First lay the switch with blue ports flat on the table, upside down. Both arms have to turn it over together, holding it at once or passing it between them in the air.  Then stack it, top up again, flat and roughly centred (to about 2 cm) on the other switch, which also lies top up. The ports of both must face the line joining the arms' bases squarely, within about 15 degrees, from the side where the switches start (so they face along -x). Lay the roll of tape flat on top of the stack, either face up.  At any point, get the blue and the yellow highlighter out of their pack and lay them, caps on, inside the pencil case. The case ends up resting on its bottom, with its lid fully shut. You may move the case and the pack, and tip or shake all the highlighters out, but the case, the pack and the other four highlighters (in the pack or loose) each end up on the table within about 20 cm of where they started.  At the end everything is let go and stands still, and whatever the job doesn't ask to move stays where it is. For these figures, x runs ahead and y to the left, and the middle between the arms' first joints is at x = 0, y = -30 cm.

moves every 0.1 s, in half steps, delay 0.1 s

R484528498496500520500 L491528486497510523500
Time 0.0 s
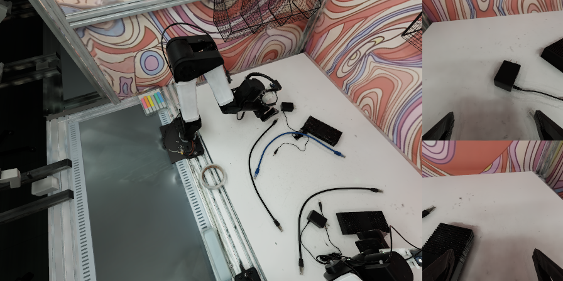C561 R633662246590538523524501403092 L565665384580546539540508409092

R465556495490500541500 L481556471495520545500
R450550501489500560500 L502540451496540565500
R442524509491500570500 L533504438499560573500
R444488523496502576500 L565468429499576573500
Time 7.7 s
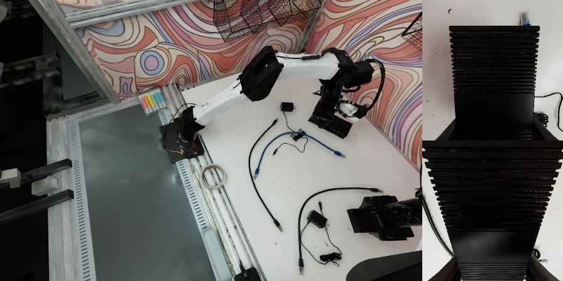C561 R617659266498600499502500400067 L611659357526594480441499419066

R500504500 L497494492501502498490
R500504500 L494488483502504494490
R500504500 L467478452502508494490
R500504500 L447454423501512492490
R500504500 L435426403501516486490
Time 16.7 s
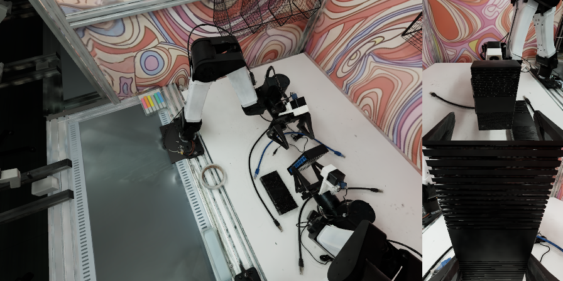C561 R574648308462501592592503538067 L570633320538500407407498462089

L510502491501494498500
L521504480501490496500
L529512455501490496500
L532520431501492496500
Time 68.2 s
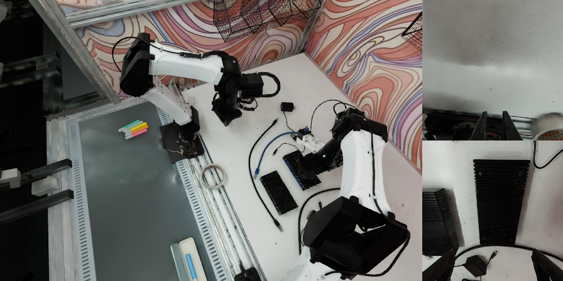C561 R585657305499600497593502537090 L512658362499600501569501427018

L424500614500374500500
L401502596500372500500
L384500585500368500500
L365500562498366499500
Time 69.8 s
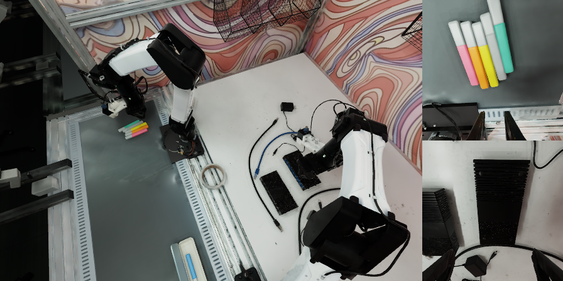C561 R585657305499600497593502537090 L429663365503600498464503593022

L478490491502484505500
L486490499502490505500
L487490499502492505500
L487490499502492505500
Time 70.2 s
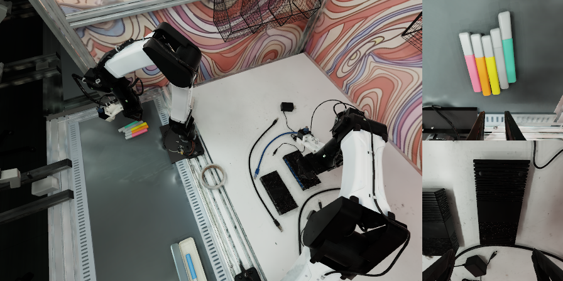C561 R585657305499600497593502537090 L427663364503600498461503592022

L487490499502494505500
L489490500502494505500
L493494501
L497496501
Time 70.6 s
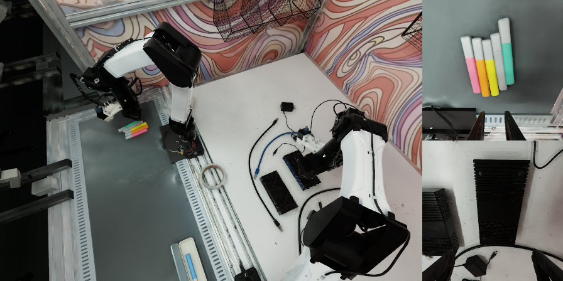C561 R585657305499600497593502537090 L426662364502600499459502591022

hold
hold
hold
L516516509499494502500
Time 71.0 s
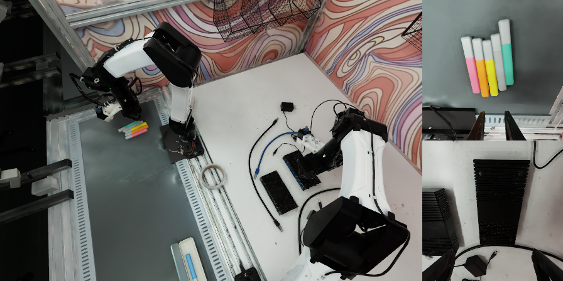C561 R585657305499600497593502537090 L426662364501600499458502591022

L532534517499488502500
L547562523498482499500
L555580524500480496500
L535576516499484497500
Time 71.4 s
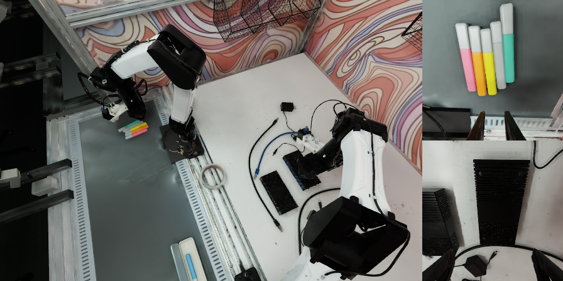C561 R585657305499600497593502537090 L431668367501600499453501588022

L516564509500488500500
L502542505499494502500
L504530501
L509520499
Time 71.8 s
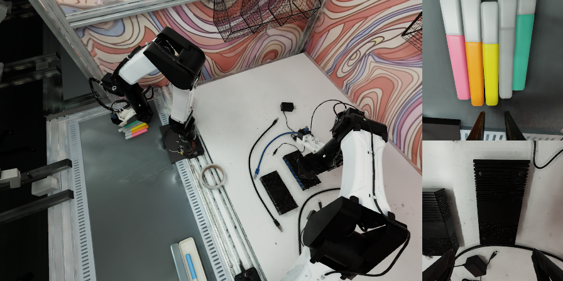C561 R585657305499600497593502537090 L432674368498600500448499585022

L515518495
L519518495497502492500
L520518493497502492500
L502514484497502492500
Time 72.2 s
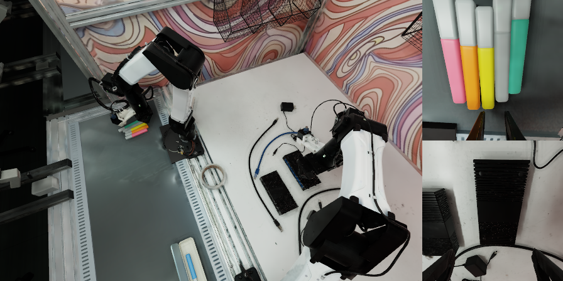C561 R585657305499600497593502537090 L432675368499600500448499585022

L479508477
L461504474
L446496474
L455492484500506506500
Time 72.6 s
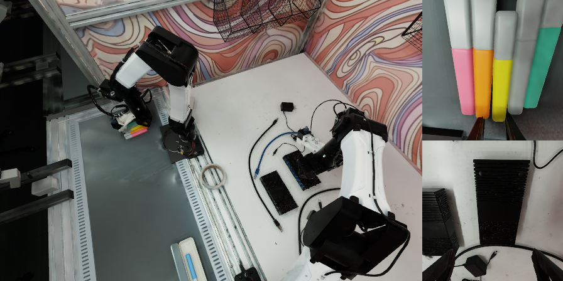C561 R585657305499600497593502537090 L430677365503600499446502584022

L471492491500508506500
L483492495500508504500
L486492497499506504500
L486492497499504504485
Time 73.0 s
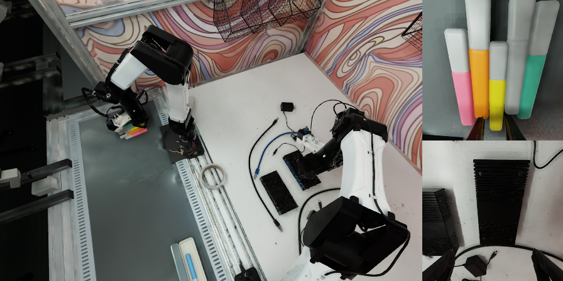C561 R585657305499600497593502537090 L428677364502600500447502585022

L486492497499504504485
L488494497499502504493
L491496496
L497498497
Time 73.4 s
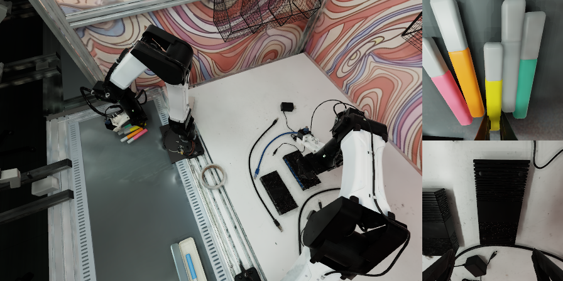C561 R585657305499600497593502537090 L426676364501600499448501586011

hold
hold
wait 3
L510488497500500496500
L521476496497500490500
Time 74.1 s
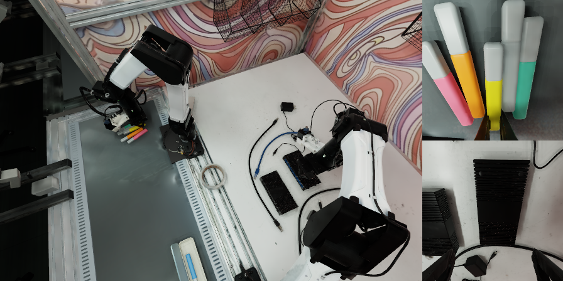C561 R585657305499600497593502537090 L426676363501600499448501586011

L519456497499500491500
L516440498500500494500
L509440499501502498500
L509448499500502500500
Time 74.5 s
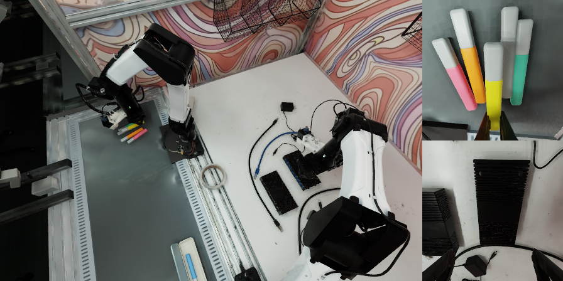C561 R585657305499600497593502537090 L425668363501600499448502586011

L532466511500514496500
L552476521499524493500
L591474547499554493500
L624470567499580493500
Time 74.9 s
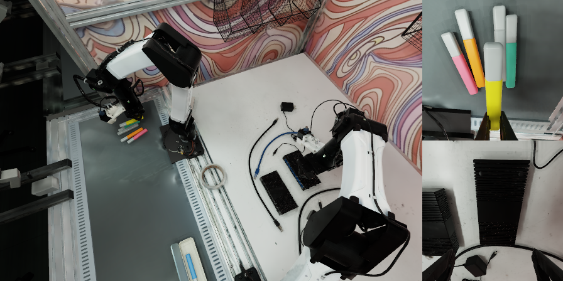C561 R585657305499600497593502537090 L429663367501600498458502591011

L655472571499604493500
L669478563497616492500
L668488548494624493500
L666494538494630493500
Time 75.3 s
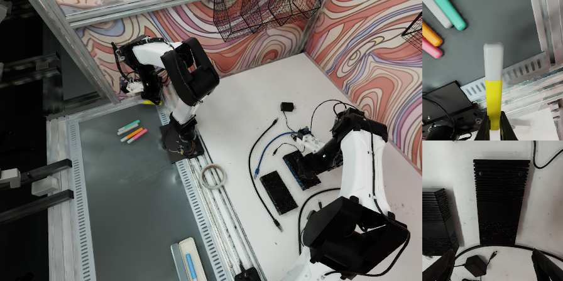C561 R585657305499600497593502537090 L452657383498600501522500598011

L656502519493626495500
L646506507494622498500
L644510484494624498500
L644510467494628500500
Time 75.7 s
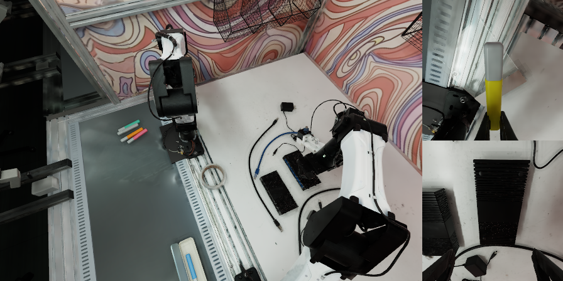C561 R585657305499600497593502537090 L478656388499600502582500558011

L639510439494632500500
L629510420496632500500
L609510395495632502500
L593510380495632502500
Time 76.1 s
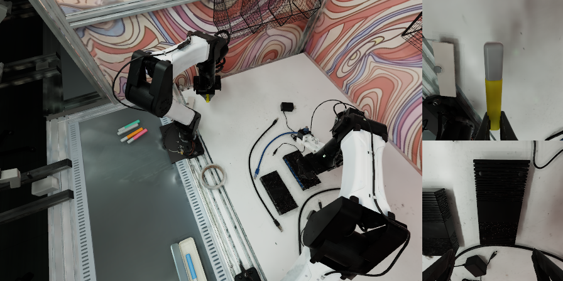C561 R585657305499600497593502537090 L502656379500600502599500483011

L567510365497632503500
L546510357497632503500
L519510350499632504500
L497510350499632504500
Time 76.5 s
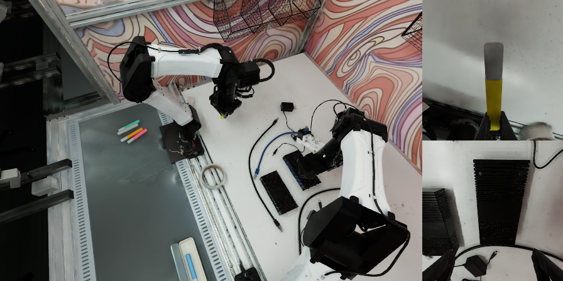C561 R585657305499600497593502537090 L514656355501600501558500419011

L477510347499630502500
L467510347500628500500
L470512339498620499500
L478512334499612497500
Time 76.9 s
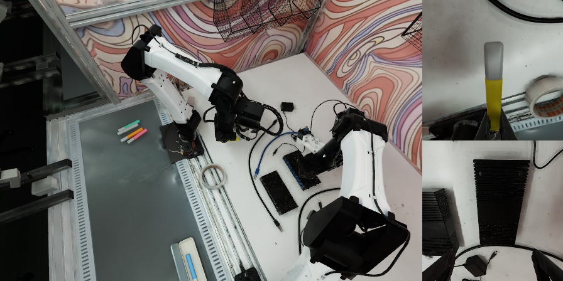C561 R585657305499600497593502537090 L510657329500600501486501401011

L492506331497592497500
L497502329493578495500
L490502330494564498500
L478504330496560499500
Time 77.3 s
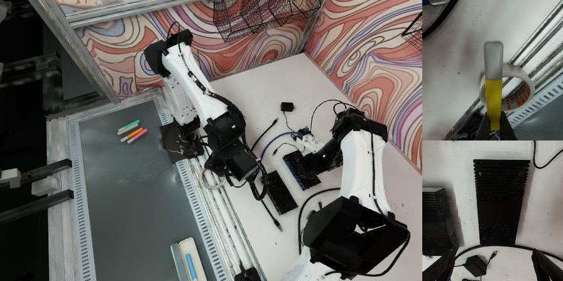C561 R585657305499600497593502537090 L508659303499600502441502419011

L462506330498556499500
L452506334500550500500
L442506343502546501500
L433504350504542501500
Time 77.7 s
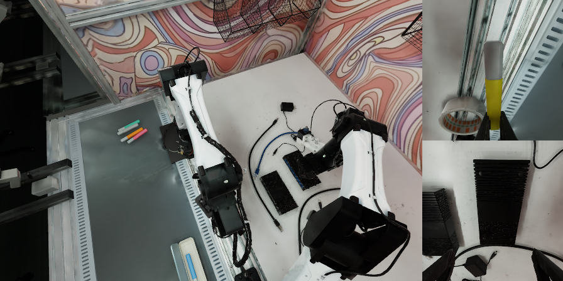C561 R585657305499600497593502537090 L501660273500600502420501440011

L424506362506540502500
L420506371506536502500
L434506402504528501500
L448506430502520501500
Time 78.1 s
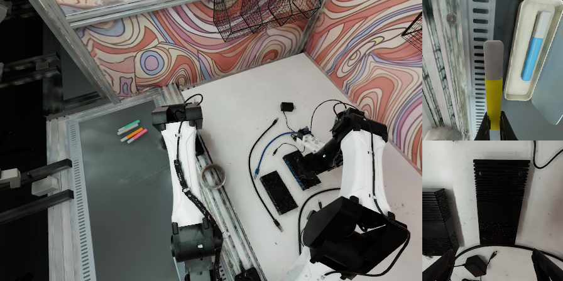C561 R585657305499600497593502537090 L490661247501600500409501458011

L472502474504510501500
L484500496504504501500
L492502510
L492504510
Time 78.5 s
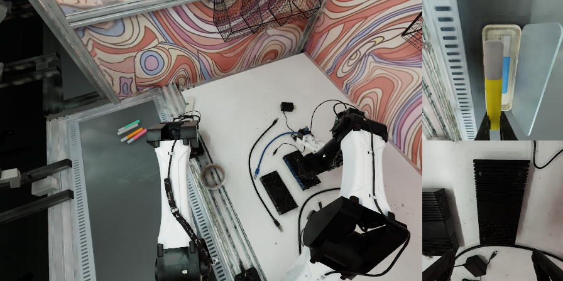C561 R585657305499600497593502537090 L487661243501600500408501461011

L493504508
L493502508
L495502507
L493502506
L494502504
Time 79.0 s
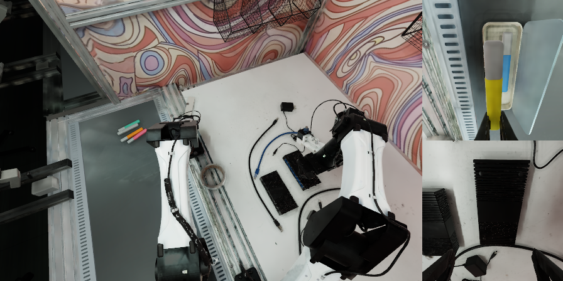C561 R585657305499600497593502537090 L487661243501600500408501461011

L495502502
L495502502
L497502503
hold
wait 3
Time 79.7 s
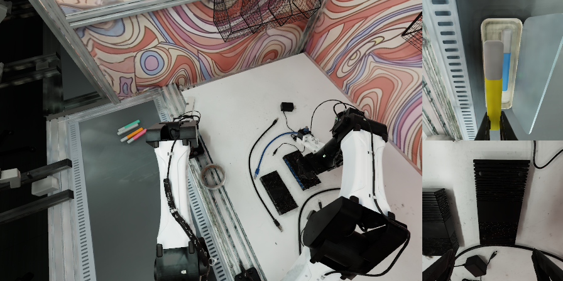C561 R585657305499600497593502537090 L487661244501600501408501462011

hold
L496520499494500500500
L493538497487500499500
L490554503489502500500
L491544494486502499500
L495524485484500498500
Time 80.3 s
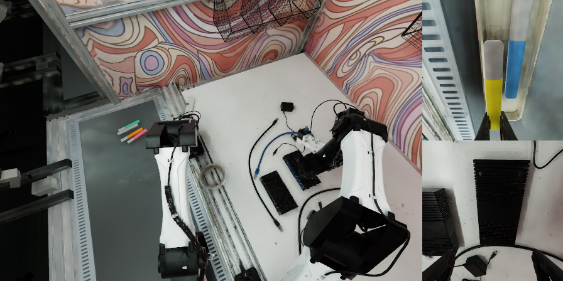C561 R585657305499600497593502537090 L485673249500600507407503463011

L497514486486500499500
L502498484487498499500
L503496488492498499500
L502494490494498500500
